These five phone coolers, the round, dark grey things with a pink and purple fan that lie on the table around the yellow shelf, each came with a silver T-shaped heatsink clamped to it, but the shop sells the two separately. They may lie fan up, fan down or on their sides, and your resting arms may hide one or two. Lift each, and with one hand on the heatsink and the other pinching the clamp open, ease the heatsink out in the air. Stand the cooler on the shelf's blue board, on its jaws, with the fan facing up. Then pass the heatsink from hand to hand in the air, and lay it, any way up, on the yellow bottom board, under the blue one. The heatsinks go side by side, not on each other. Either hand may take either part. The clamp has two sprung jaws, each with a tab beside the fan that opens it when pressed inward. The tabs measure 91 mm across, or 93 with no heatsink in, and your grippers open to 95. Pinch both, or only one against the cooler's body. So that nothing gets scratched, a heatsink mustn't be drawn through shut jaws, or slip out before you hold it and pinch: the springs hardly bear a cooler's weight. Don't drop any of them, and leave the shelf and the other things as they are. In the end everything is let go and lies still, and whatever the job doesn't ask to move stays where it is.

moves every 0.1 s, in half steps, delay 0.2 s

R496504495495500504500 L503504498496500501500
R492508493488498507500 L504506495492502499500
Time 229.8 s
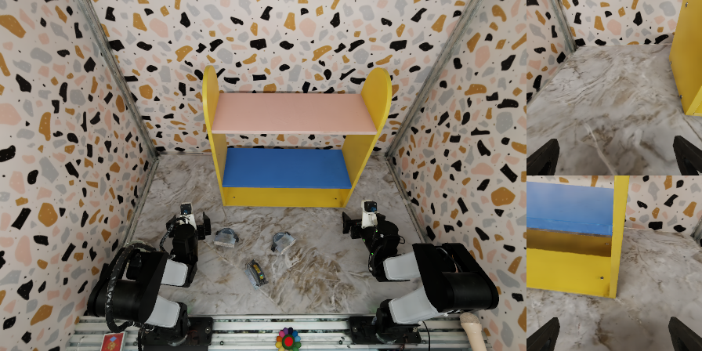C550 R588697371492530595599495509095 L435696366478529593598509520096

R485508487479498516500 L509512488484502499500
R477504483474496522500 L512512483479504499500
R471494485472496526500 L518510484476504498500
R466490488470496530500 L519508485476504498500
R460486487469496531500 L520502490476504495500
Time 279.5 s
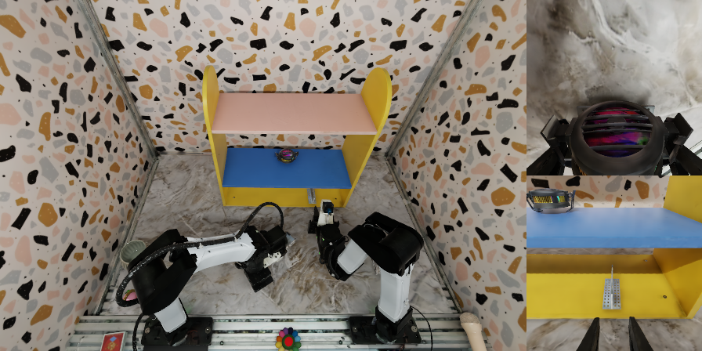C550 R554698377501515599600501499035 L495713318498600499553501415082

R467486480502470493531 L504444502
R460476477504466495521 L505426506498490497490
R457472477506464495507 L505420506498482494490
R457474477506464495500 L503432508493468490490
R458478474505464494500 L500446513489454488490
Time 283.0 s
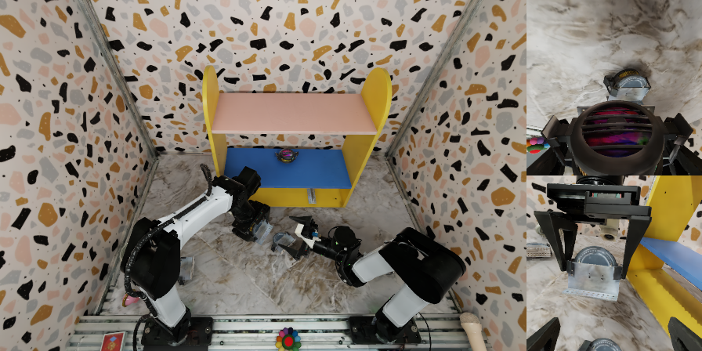C550 R518685345411509544541474588094 L499688347541591499553477581082

R481502517 L518452524504476482490
R482502516 L517454522504482482490
R487498515 L516454518507488482504
R492498513 L515456516508492484500
R492498513 L514456515508496484490
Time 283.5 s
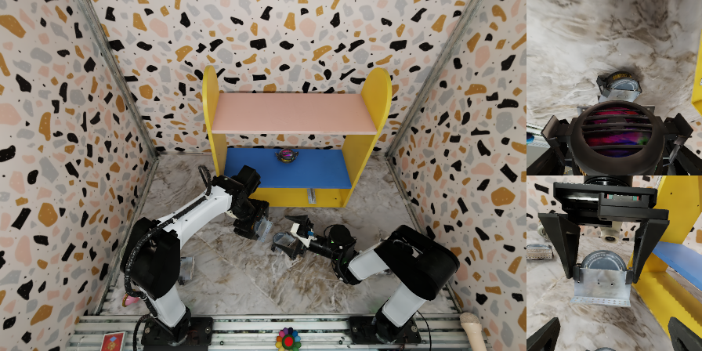C550 R515686346410509543539474588094 L500688349542591501543479588082

R492498513 L512456513509496486490
R492498513 L512456513509496486490
R496500511 L513460510508498487504
R498502507 L510470507507500490500
L506486505502500493490
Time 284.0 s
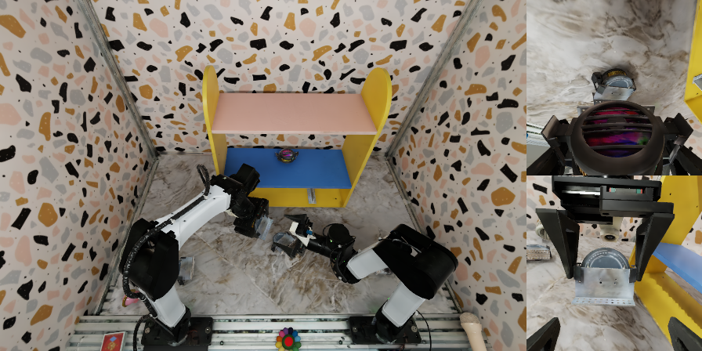C550 R514685347410509543540474588094 L501685350545589504540476589082

hold
hold
L500504500498500501504
L500504500
L500504500501500502490
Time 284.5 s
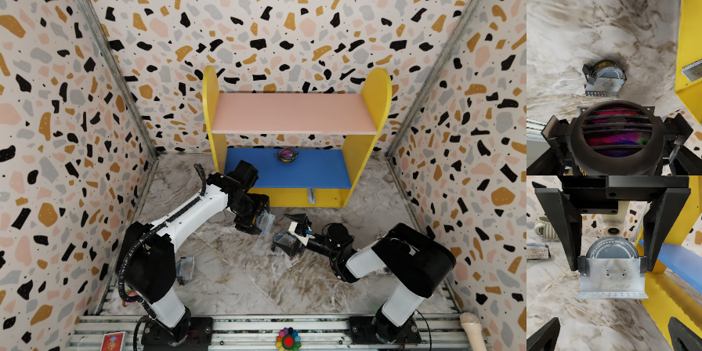C550 R514686347410509543539473588094 L502682351549587506538473588082

L500504500
L500504500
L499504498500500503504
L499506498
L499506498498500501490
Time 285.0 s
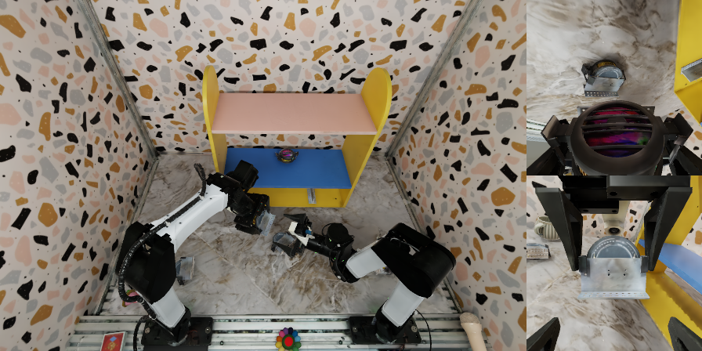C550 R514686347410509543539473588094 L502682351549587506538472588082

L499506498
L499504498
L499504498500500503504
L499504498
L499504498498500501490
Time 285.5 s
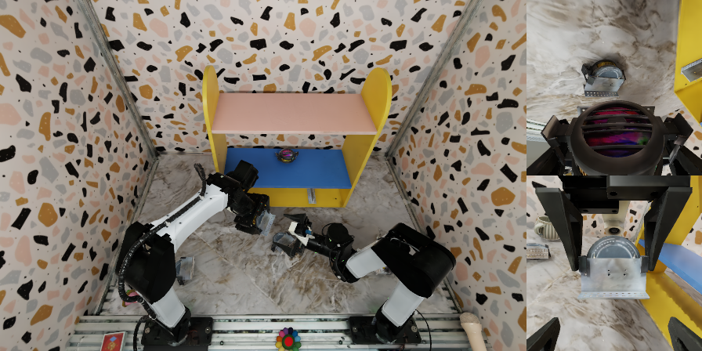C550 R514686347410509543539473588094 L502682351549587506538472588082

L497504500
L499504498
R492498506 L500504497498500501504
R482500513503502500500 L500504497
R471502517 L499504498498500501490
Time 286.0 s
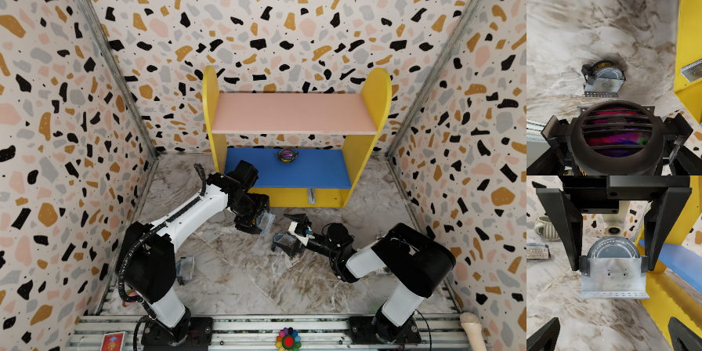C550 R514686348410509543539473588094 L502682352549587506538472588082

R467506515 L499504498
R466504511 L499504498
R473502511 L499504498498500501504
R479504509 L499504498
R482504506 L499504498498500501490
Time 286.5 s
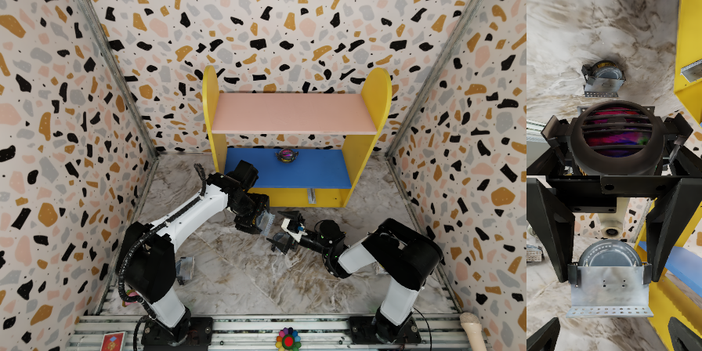C550 R509686351411509544540472587094 L502682352549587506538472588082

R481504505499502498500
R484504502
R484500499500500500500 L499502498500500500504
R488500497500498500500
R489500496 L500500500500500500490
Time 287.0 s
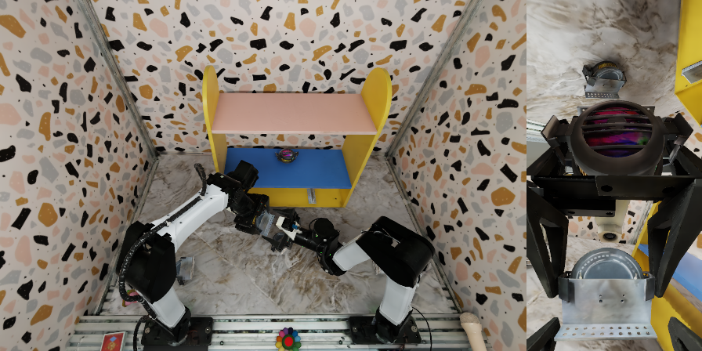C550 R505686353411508545541471587094 L502682352549587506538473588082

R492498496
R495502496
R496504495 L500500500500500500504
R496504495
R496504495 L500500500500500500490
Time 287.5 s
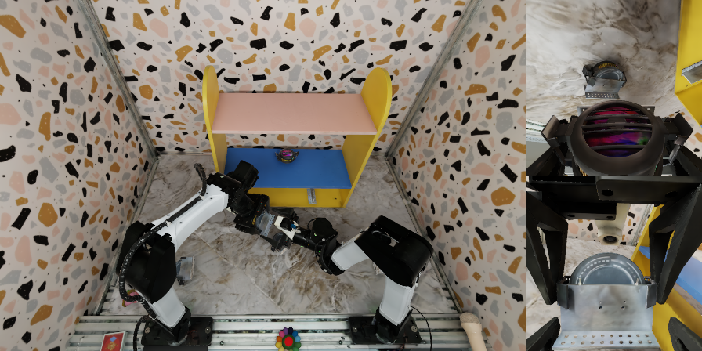C550 R504686353411507544541471587094 L502682352548587506538473588082

R496504495
R498502497
L500500500500500500504
hold
R501500502500500500474 L500500500500500500490
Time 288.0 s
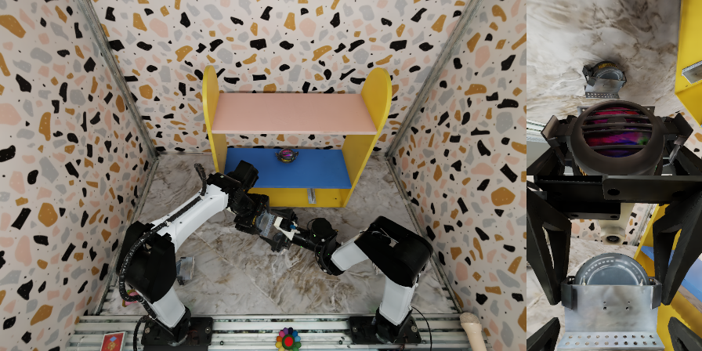C550 R504686352410508544540471587094 L502682352548587506538473588082

R500500500500500500474
R500498500500500500485
R501498502500500500493 L499500498500500500504
R501498502500500500494
R501498502500500500494 L499500498500500500490
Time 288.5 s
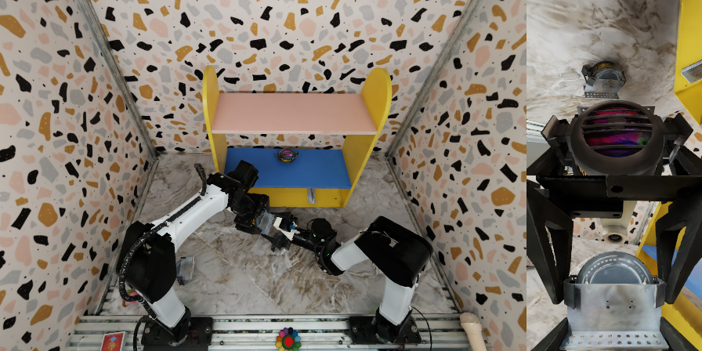C550 R503687352410508543540472587075 L502682352549587506538473588082

R501498502500500500504
L499500498500500500504
hold
L499500498500500500490
L499500498500502500514
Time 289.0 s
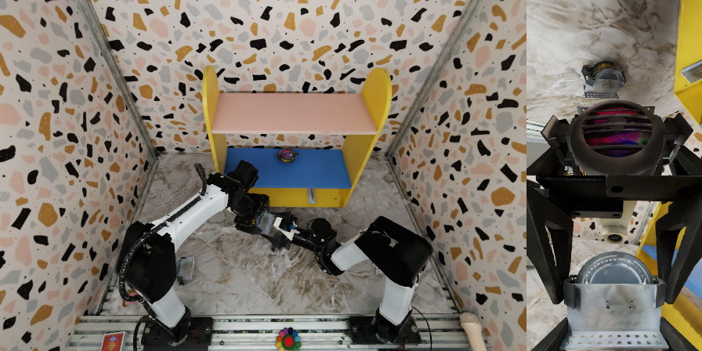C550 R503687352410508543540472587075 L502682352549587506538473588082

L500500497500502500514
L500500497500502500511
R500486500505500504500
R500482500506500505500
R500482500506500505500
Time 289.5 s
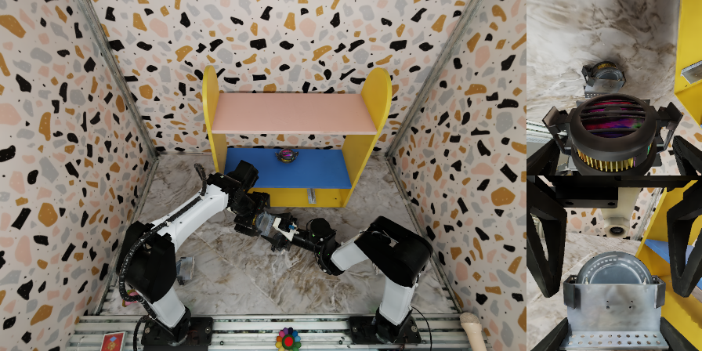C550 R504689352410512543539473588075 L502682352548587506538473588094

R500484500506500505500 L496506498496504491500
R500484500506500505500 L494512499491508484500
R500486500505500504500 L491514504488510474500
R500490500 L491510512490510470500
R500494500 L496512511489512468500
R500496500 L500512507489512473500
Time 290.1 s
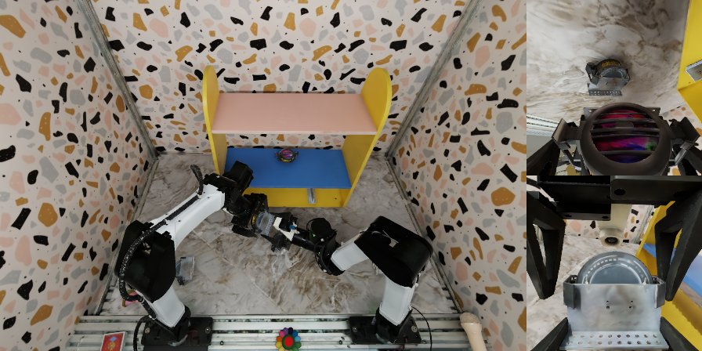C550 R503687352410509543539472588075 L500683351554584501538474589094

L502510509490510477500
L500508510493506480500
L498506511494506482500
L500504510496504488500
L502504506496504491500
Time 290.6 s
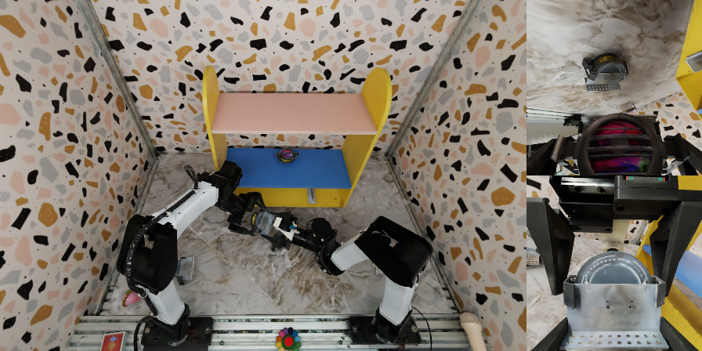C550 R503687352410509543539471587075 L498684353565576495538473589094

L504502505498502494500
L504502505
L502502506
L502502506
L502504506
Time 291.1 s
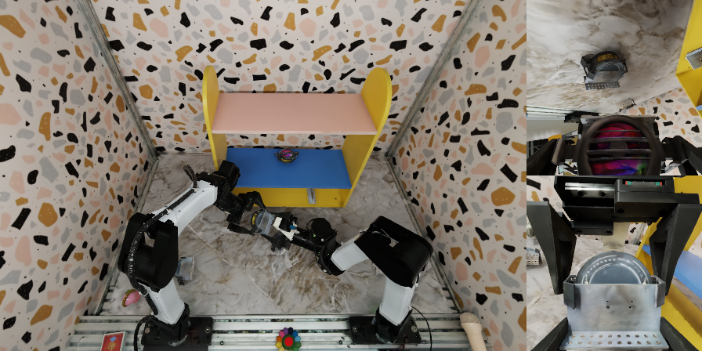C550 R503687352410509543539471587075 L498685353567574494538473588094

L501502504
L501498504
L501498504
L501498504
hold
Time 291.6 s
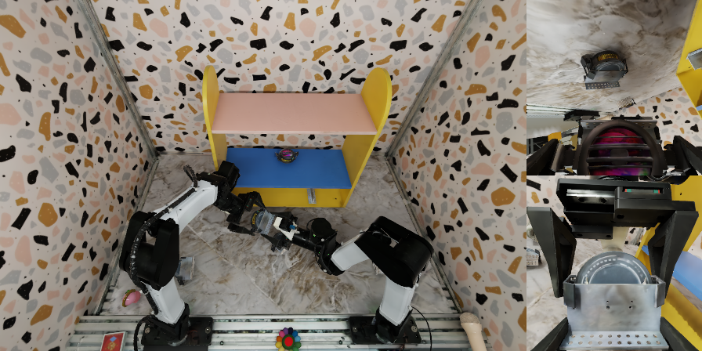C550 R503686352410508543539471587075 L498685354568573493538474589094

L501498502500500500485
L501498502500500500485
L501498502500500500490
L502498499500500500494
L502498499500500500494
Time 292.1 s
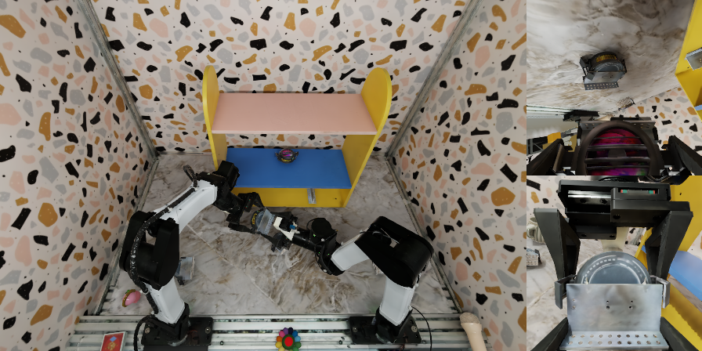C550 R503686352410508543540471587075 L498685354568573493538473589086

L502498499500500500494
L502498499500500500504
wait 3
L498494501
L496490501
L490480500
L485474497
R500504500 L478468497
R500506500 L475464497
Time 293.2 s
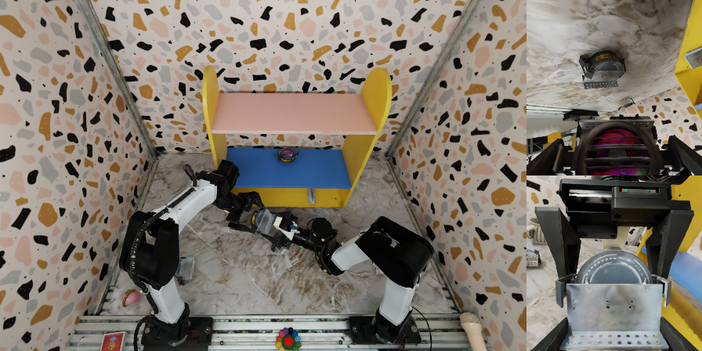C550 R503686352410508544540471587075 L498684354568573493538473589086

R500506500 L465456497
R499506498 L456448498
R499506498 L451450502509504506500
R500506500 L452456506514506512500
R500506500 L464468509525508523500
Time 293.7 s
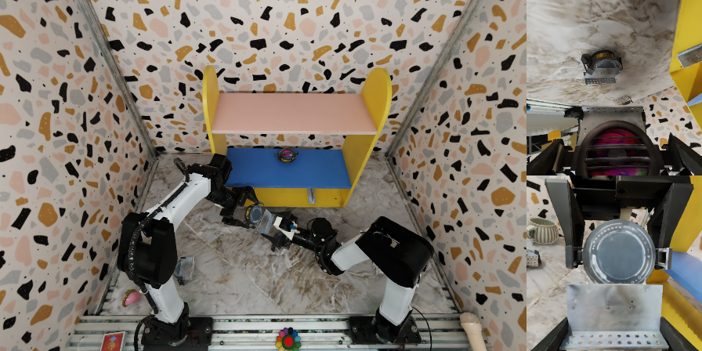C550 R503686352410508544540471587075 L492678356568573494537473589086

R500504500 L471480517534508532500
R500504500 L474484522541506537500
R500504500 L479478529547508539500
R500504500 L484468535555508539500
R500504500 L483464543557508539500
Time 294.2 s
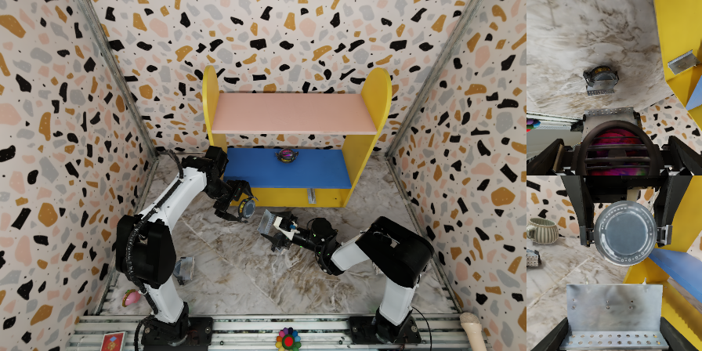C550 R503686352410508544540471587075 L487676360557582501544468584086

R500504500 L481464547559508538500
R500504500 L480462553560506540500
R500504500 L481458555562506538500
R500504500 L482456556562506538500
L480454556562506538500
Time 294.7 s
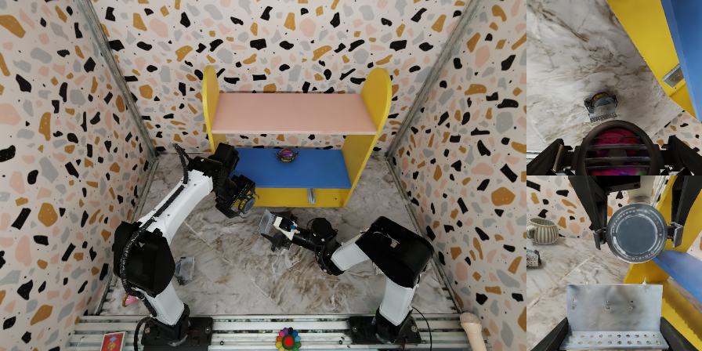C550 R503686352410508544540471587075 L487674364539590520559459570086

L480456556563506540500
L478458554563504540500
L477460553563504540500
L477456555563504540500
L476450558565504539500
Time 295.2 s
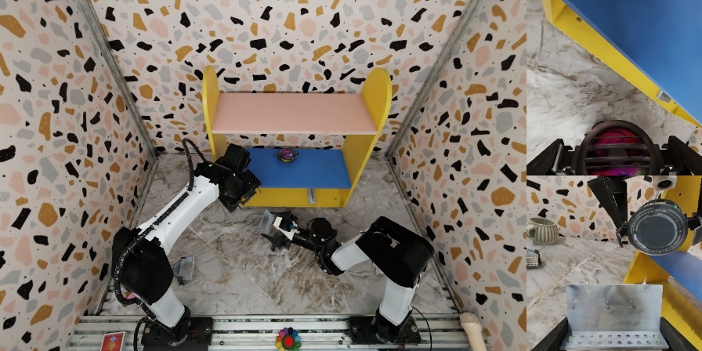C550 R503686352410508543540471587075 L487670371523587542573455552086

L479444559567504539500
L481440557569504538500
L481434557569502538500
L482430559571502537500
L481424557572500535500
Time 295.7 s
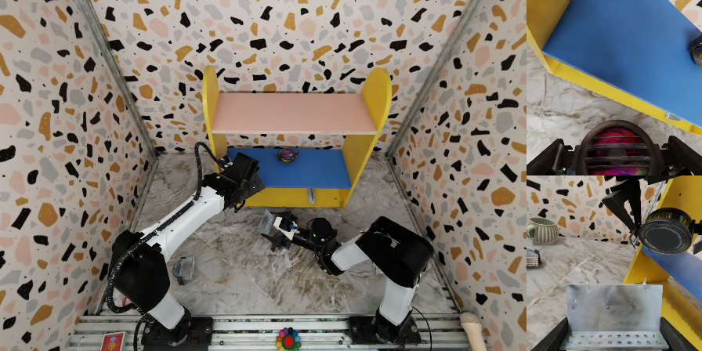C550 R503686352410508543540471587075 L487670377510577563586461534086

L481420555571500534500
L482416552573500533500
L483410551573500533500
L482410546573500530500
L481406542572498528500
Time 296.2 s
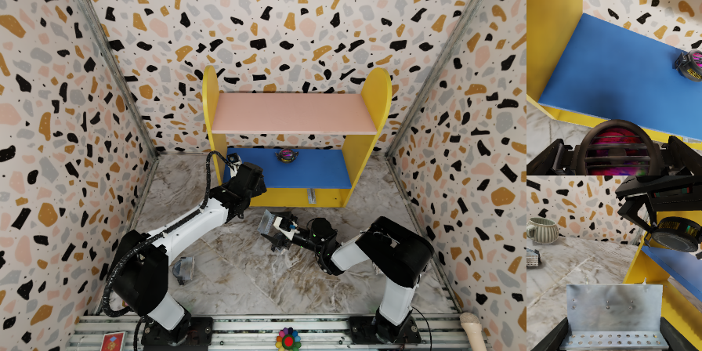C550 R503686352410508543540471587075 L486669384502558582595475516086

L483410538568498526500
L484414535565498523500
L485432547555496519500
L485456559544496514500
L485474577530494510500
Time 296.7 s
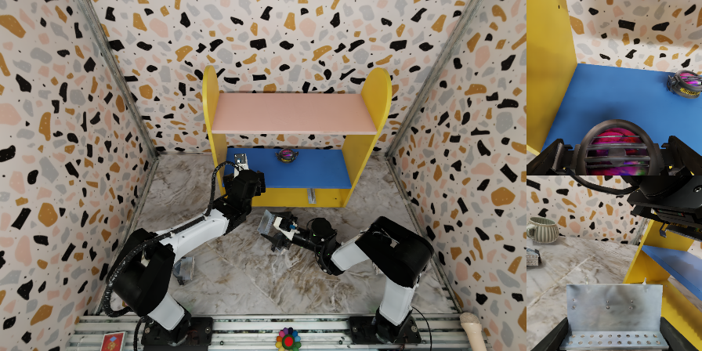C550 R503686352410509543540471587075 L487664390501533594599490503086

L479478589524492505500
L485460577523492497500
L492450562524496495500
L495458546522498493500
L497474535516498495500
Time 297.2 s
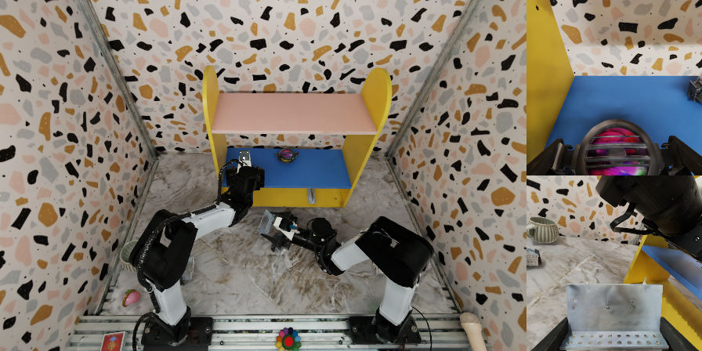C550 R503686352410509543540471587075 L486671403498529596600500502086

L495486524513498498500
L495480516513498498500
L492472513515498496500
L491474512515496496500
L490478513515496496500
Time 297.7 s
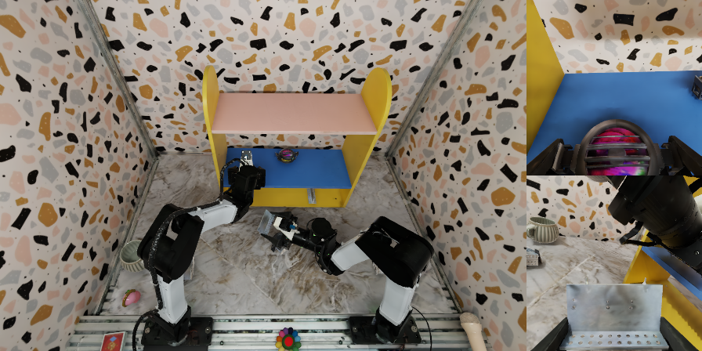C550 R503686352410509543540471587075 L487675406501531595600501499086

L488480511513494498500
L487482510513494498500
L487488510510494497500
L487494510509496498500
L486496508509496498500
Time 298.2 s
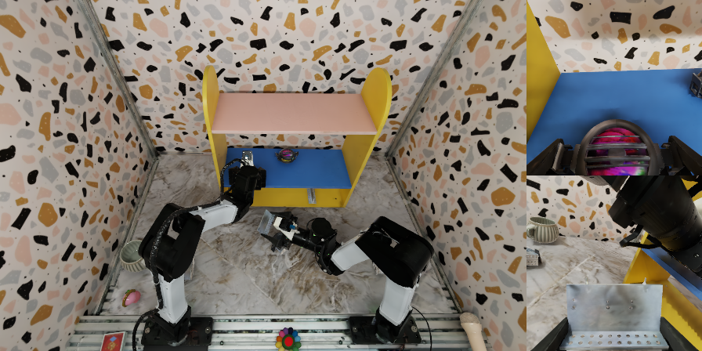C550 R503686352410509543540471587075 L488676406502531595600501497086

L486496508509494498500
L485494507509494498500
L485496507507494500500
L484496505507494500500
L484494505507494500500
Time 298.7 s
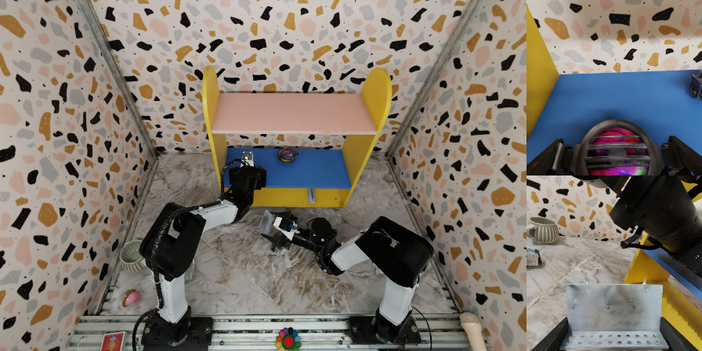C550 R503686352410509543540471587075 L488676407503530595600500497086

L485496504506494498500
L487496502504494499500
L490496500
L493496500
L493496500
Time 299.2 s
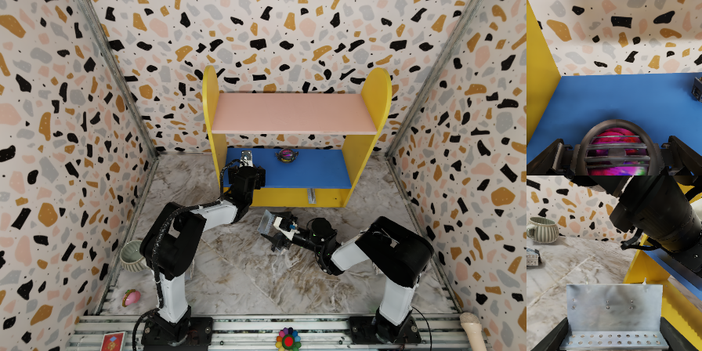C550 R503686352410509543540471587075 L487676407502529596600500498086

L496496501
L497496500
hold
L502496499
L503496500
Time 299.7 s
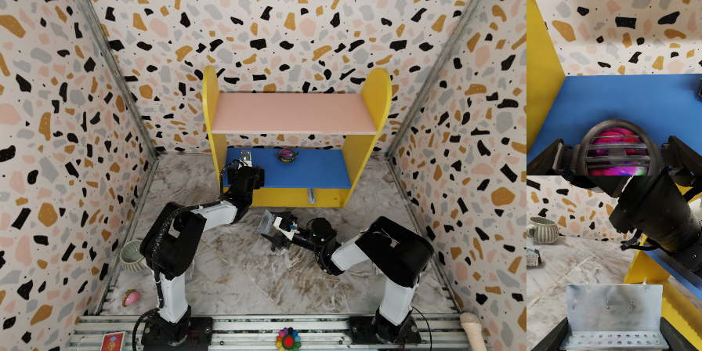C550 R503686352410509543540471587075 L486676407500528596600500500086

L503496500
L503496500
L503496500
L503496500
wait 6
L503496500502502499514
L503496500502502499509
L503498500502502499507
L502498499
hold
